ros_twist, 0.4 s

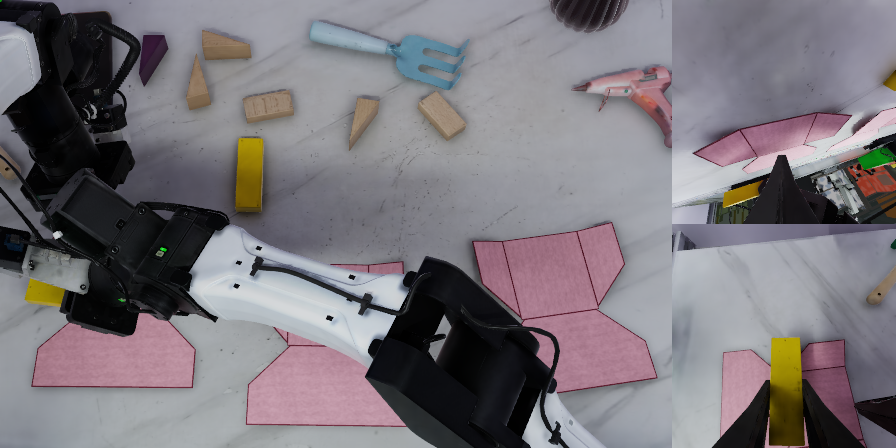R 249 253 55, 7 62 -78, 99 -12 0, 29. L 328 230 48, -39 -24 -89, -1 -96 26, 0. Camera -3 -1 850, 38 -2 -92, -1 -100 2

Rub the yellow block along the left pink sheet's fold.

right_twist: {linear: {x: -0.001, y: 0.000, z: 0.000}, angular: {x: 0.01, y: 0.02, z: -0.01}}
right_gripper: {position: 0.000}
left_twist: {linear: {x: 0.000, y: 0.000, z: 0.000}, angular: {x: 0.00, y: 0.00, z: 0.00}}
left_gripper: {position: 0.000}
